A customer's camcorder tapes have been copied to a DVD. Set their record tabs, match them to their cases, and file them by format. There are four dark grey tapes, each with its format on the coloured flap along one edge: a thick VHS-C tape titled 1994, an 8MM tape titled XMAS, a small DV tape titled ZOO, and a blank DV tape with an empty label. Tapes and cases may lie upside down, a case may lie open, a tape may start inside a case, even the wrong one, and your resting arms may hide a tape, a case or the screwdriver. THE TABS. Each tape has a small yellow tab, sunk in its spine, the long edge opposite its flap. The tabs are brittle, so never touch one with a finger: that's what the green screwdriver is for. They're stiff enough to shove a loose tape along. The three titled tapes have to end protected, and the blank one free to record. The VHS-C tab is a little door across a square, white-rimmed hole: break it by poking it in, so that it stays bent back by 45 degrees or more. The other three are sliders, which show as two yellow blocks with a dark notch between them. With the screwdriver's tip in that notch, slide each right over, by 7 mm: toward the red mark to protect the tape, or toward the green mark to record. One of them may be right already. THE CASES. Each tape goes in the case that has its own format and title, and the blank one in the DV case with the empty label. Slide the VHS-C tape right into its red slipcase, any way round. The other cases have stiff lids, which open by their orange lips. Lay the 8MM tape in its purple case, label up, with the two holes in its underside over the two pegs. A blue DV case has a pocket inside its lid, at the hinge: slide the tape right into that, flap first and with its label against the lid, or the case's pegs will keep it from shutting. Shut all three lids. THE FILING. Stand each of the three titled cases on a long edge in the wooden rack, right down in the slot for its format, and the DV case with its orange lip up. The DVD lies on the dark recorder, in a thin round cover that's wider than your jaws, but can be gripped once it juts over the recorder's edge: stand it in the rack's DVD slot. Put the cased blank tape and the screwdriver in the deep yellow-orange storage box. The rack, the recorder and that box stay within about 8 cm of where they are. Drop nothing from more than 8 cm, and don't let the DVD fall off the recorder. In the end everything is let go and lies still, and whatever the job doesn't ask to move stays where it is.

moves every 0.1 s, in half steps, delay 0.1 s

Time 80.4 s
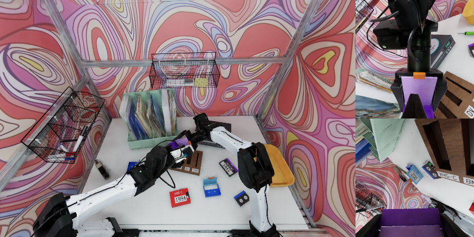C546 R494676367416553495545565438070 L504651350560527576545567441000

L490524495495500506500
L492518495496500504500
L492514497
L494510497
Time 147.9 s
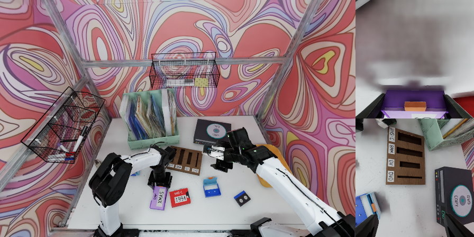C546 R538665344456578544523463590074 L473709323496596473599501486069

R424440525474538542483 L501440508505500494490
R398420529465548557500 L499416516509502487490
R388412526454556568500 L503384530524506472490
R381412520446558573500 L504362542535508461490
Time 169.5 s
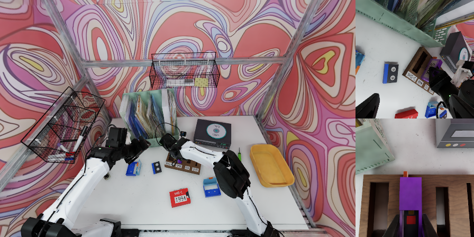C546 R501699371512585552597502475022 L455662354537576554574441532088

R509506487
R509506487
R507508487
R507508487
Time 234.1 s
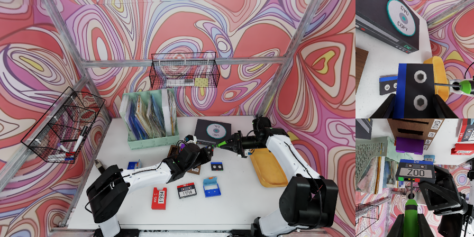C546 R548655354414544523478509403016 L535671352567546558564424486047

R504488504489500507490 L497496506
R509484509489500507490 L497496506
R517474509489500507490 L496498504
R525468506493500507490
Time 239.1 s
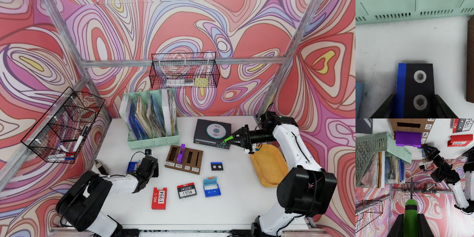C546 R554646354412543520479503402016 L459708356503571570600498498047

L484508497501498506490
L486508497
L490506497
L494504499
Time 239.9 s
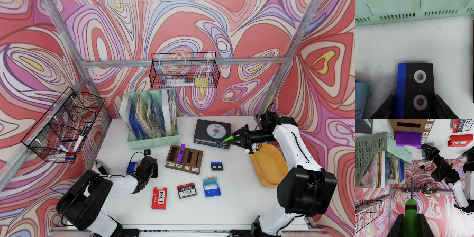C546 R554646354412543520479503402016 L457709357501570571600500498047

L500504496
L500504496
L500504496
L500504496
L500502498
L500504498
L500504498
L500502498
L500502498
L500502498
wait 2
L500492498
L500480498
L497464494494504501490
L495448492492508501490
L493430487488520499490
L494418480486532497490
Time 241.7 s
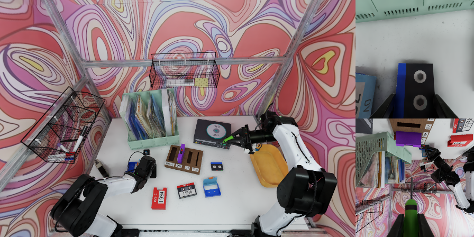C546 R554646354412543520479503402015 L455707354500574567600502498047

L493410460482544496490
L495412440477554494490
L499416422477558490490
L504418409479560488490
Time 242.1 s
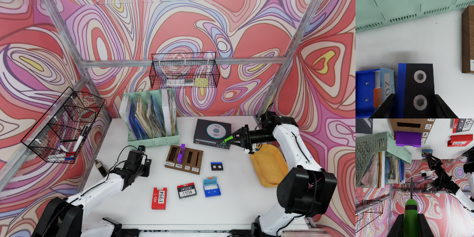C546 R554646354412543520479503402015 L450695349510580559599500483047

L503432397480556480490
L499442394480550474490
L490472409479534468490
L487494425481520462490
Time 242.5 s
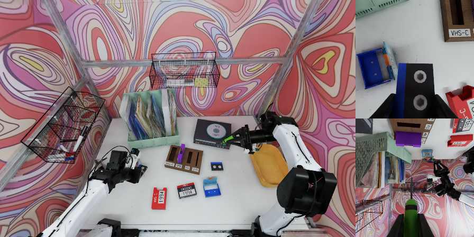C546 R554646354412543520479503402015 L445687335526585545593490466047

L486516449482504457490
L483532461486494455490
L485534471490488453490
L484530479496482450490
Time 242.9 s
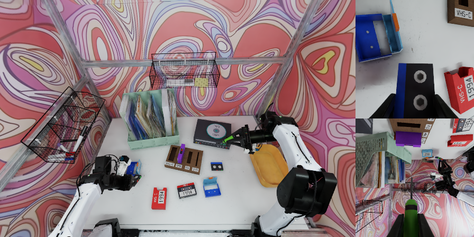C546 R554646354412543520479503402015 L438693326538586535592469476047

L483518487508484455490
L478510496519486460490
L466500507536498477490
L455494516547508492490
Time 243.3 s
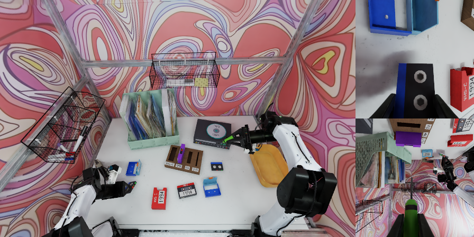C546 R554646354412543520479503402016 L431700321548579537587450494047

L444488521558526515490
L436484522563538533490
L429482520564546547490
L423480519565550555490
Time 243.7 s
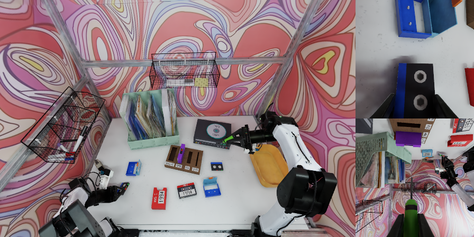C546 R554646354412543520479503402015 L420704320546575548589457483047

L427480520559548555490
L433482518553546554490
L455490518544536540490
L467498517535528531490
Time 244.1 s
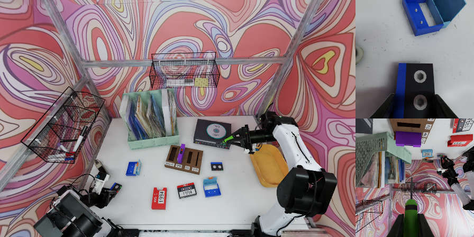C546 R554646354412543520479503402016 L410705320538574555590483460047

L482504520528520520490
L492508519521512512490
L497508516518508504490
L499506514516504503490
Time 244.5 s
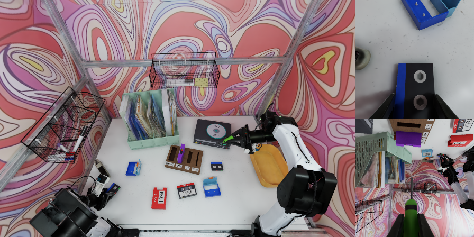C546 R554646354412543520479503402016 L407708320536574557587495451047

L499504510512502501490
L501502506508502501490
hold
hold
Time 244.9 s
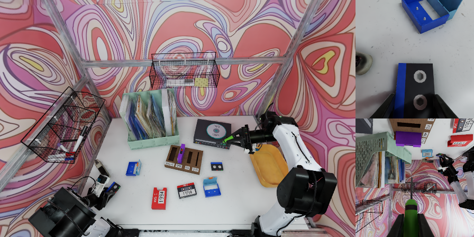C546 R554646354412543520479503402015 L407709322537571560587498450047

hold
L500500502502500502540
L500500502502500502540
L500498502502500500535
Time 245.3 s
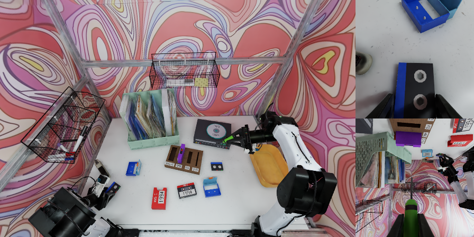C546 R554646354412543520479503402016 L407710321536572560586499450084

L501494506504500500505
L501492506
L501492506
L502492504
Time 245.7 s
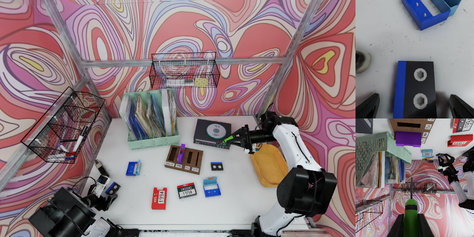C546 R554646354412543520479503402015 L406710321536572560586499450088

L502492504
L502492504
L502492504
L500482500
L498470496
L495452492
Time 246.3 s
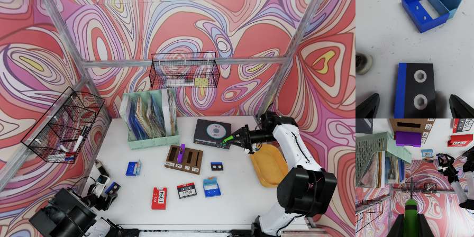C546 R554646354412543520479503402015 L407708322536571561586499450088

L491438491500500498500
L507450487475492490500
L527470484450484480500
L538492479428470478500
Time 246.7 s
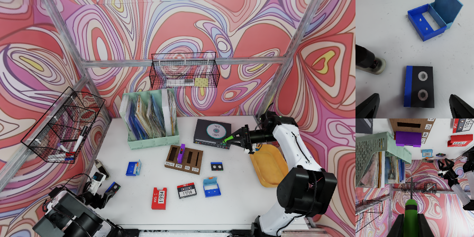C546 R554646354412543520479503402016 L405700322535572560587498451088

L534506471416456481500
L519510468415442491500
L505506467416432503500
L495500470423424517500
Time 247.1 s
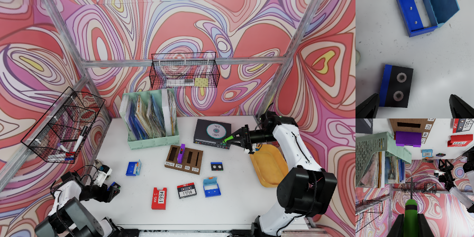C546 R554646354412543520479503402016 L413699320536586537591475467088

L488492473430418526500
L480484478441412537500
L474476482452406544500
L469466489468404551500
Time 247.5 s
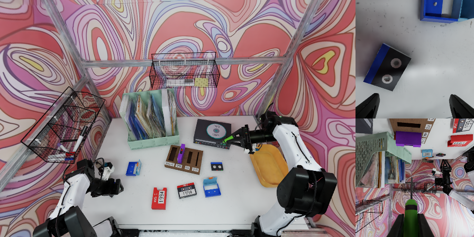C546 R554646354412543520479503402015 L417697318520597515598479504088

L465458493481402556500
L464450499497402558500
L464446505509402559500
L463452509521404562500
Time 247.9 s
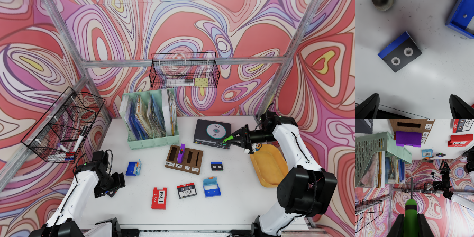C546 R554646354412543520479503402015 L418692318495600508591501542088

L461458513532408565500
L459478516542416571500
L460492522553424574500
L457520516559440579500
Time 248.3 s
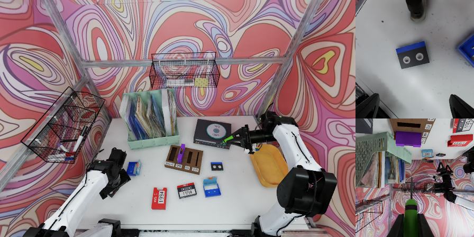C546 R554646354412543520479503402015 L420689320462592513566517574088

L457536516565456583500
L459528516577474580500
L466512523585490573500
L474490526585500557500
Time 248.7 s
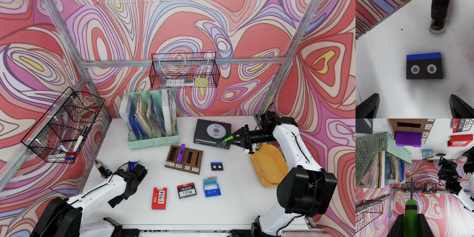C546 R554646354412543520479503402015 L417700317431568524550521584088

L481478530578506545500
L486468529561506531500
L488466527544504522500
L490468523529502515500
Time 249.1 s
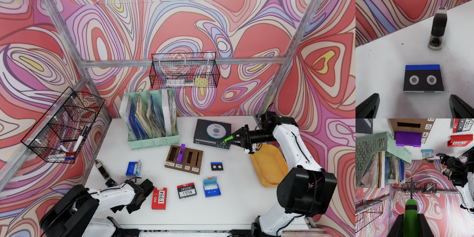C546 R554646354412543520479503402016 L415702318424551539550508586088

L489472517519502516500
L489476511514504517500
L489476509510504517500
L491480507507504515500
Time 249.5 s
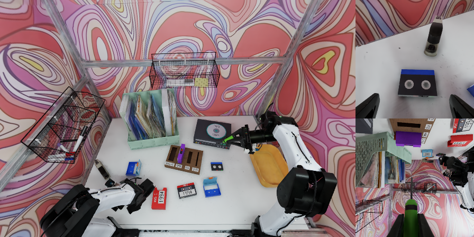C546 R554646354412543520479503402015 L415700320423547543549501587088

L493482507505504514500
L494488505503502510500
L496492500501502506500
hold
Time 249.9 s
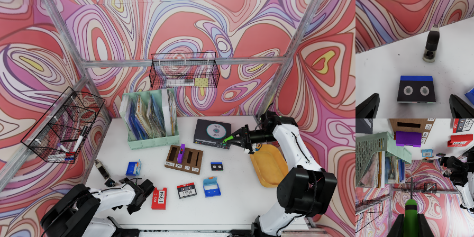C546 R554646354412543520479503402015 L414698320421542545550501586088

hold
hold
hold
L496522502
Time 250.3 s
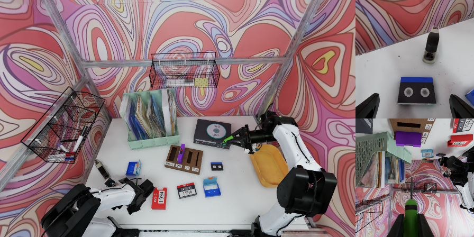C546 R554646354412543520479503402016 L414698320421541545550502586088

L493542509500498498500
L491556513
L494558521
L500546526508502495500
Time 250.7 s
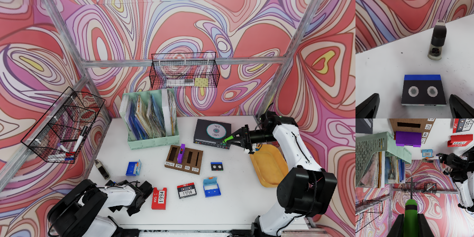C546 R554646354412543520479503402015 L411705319420541543549506587088

L504538528510502495500
L508524525507502493500
L510518517503500492500
L509510513503500492500
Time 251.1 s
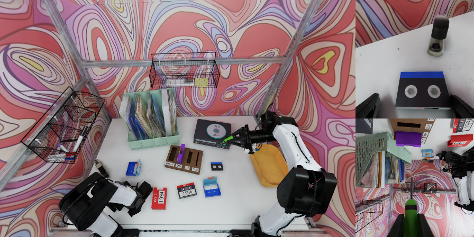C546 R554646354412543520479503402016 L411708321420539545550505586088

L507508509503500494500
L505508508501500494500
L505508508501500494500
L502508504
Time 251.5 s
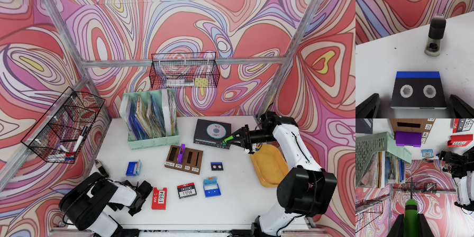C546 R554646354412543520479503402015 L411709322420540546551502586088

L502506502
L502504500
L500504498
hold
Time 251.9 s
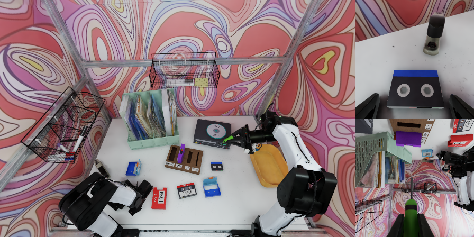C546 R554646354412543520479503402015 L412709323421541546551501586088

hold
hold
hold
L500498500500500500460
L500498500500500500460
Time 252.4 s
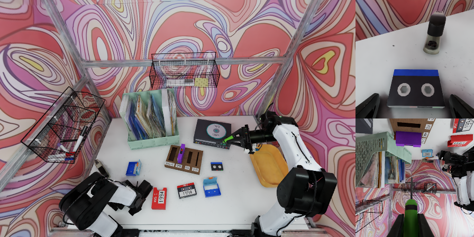C546 R554646354412543520479503402015 L412710323421542545551501586079

L500498500500500500460
L500498500500500500460
L500498500500500500460
L500498500500500500460
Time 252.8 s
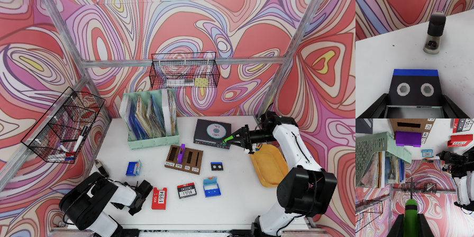C546 R554646354412543520479503402015 L412710323421542545551501586065

L500498500
hold
hold
hold
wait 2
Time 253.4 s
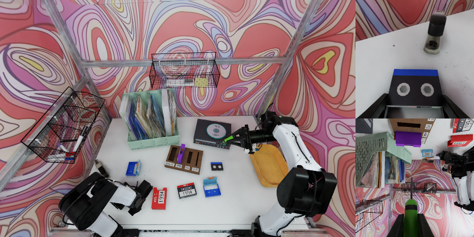C546 R554646354412543520479503402016 L412710322421542545551502586065

L500484500
L500468500
L502444502500500500490
L506428505
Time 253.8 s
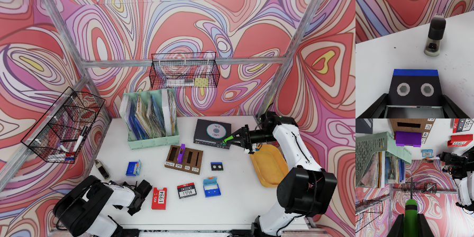C546 R554646354412543520479503402015 L412707322422542546551500586065

L505406506492498499490
L500394502488494497490
L504410504475486472490
L510436503461478449490
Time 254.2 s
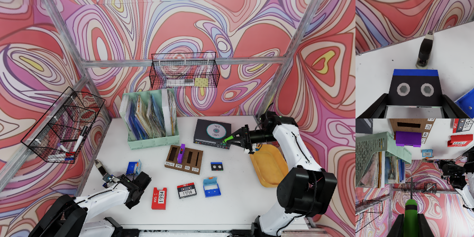C546 R554646354412543520479503402016 L414692326423546545548495587065

L525464514456480428490
L544482522456486413490
L561496533462496405490
L576500544467500398490
